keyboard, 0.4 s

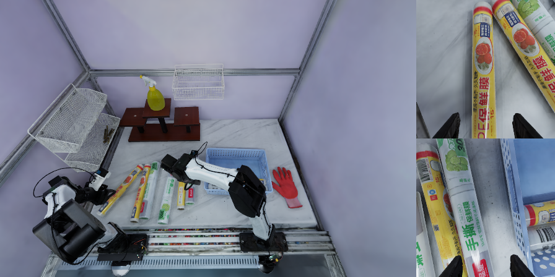R -77 767 382, 12 91 39, 98 -4 -21, 47. L -477 785 324, 29 81 51, 88 -2 -47, 55. Camera 884, -1 78 63, 100 1 0

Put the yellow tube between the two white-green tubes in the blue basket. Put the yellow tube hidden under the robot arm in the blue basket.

R> a20 f11 w6 i1 q5 l1 L> x1
